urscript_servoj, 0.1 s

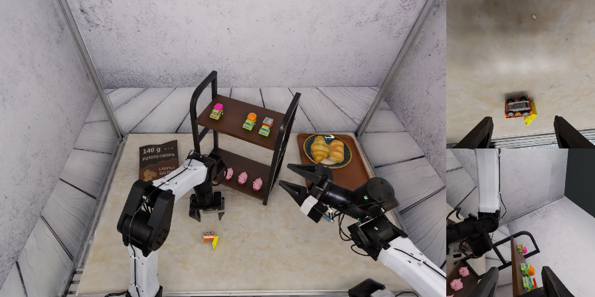R joints 25 51 38 25 -42 -58, 228 -77 377, 39 91 17, 31 -30 90, 46. L joints -27 111 83 -70 11 -28, 276 132 70, -20 -11 -97, 4 -99 10, 64. Camera -147 86 893, 67 0 -74, -1 -100 0
servoj([0.4371, 0.8925, 0.6660, 0.4450, -0.7353, -1.0037]) # right
rq_move(120) # right
servoj([-0.4734, 1.9300, 1.4444, -1.2256, 0.1962, -0.4815]) # left
rq_move(68) # left

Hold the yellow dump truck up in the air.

rq_move(119) # right
servoj([-0.4998, 1.9714, 1.4888, -1.3647, 0.1920, -0.5367]) # left
rq_move(67) # left
